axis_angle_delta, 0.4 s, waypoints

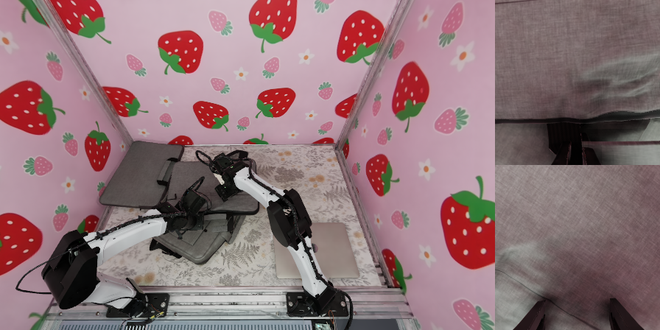R 401 11 82, 26 21 -94, 61 -79 0, 59. L 276 139 69, 38 -1 -92, 1 -100 2, 9. Camera -92 -88 879, 63 1 -78, 0 -100 -2

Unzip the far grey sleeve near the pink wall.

right position: -0.6 -0.5 -1.1; rotation: -0.61 0.77 0.19 2.6; gripper: 6.0
left position: 0.7 -0.5 -0.4; rotation: 0.61 -0.33 0.72 2.5; gripper: 0.8
